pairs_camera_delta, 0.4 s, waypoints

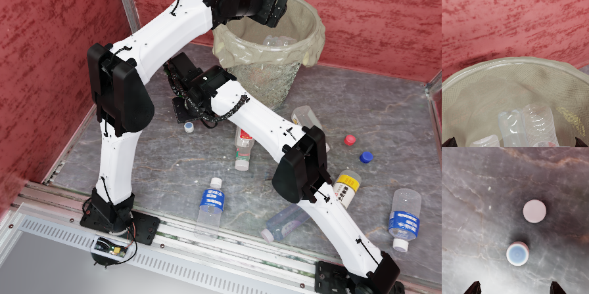R -91 -100 766, -25 8 97, 93 -25 26, 49. L 121 -364 661, 57 -38 73, 76 58 -30, 83. Camera 701, 0 -52 -85

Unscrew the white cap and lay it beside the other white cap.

R: position x=-1 y=-10 z=-14 rotation rx=+1.3 ry=-1.2 rz=+0.1 grip=+40 | L: position x=-28 y=+16 z=-39 rotation rx=-0.3 ry=-0.5 rz=+0.5 grip=+8
